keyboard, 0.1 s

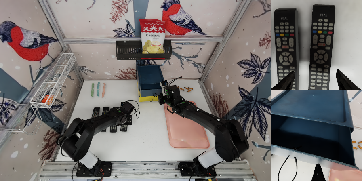R 171 692 541, -25 54 80, 95 0 30, 0. L -97 824 408, -5 92 38, 100 5 0, 73. Camera 880, -1 77 64, 100 1 0

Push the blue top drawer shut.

R> w7 L> r3 z7
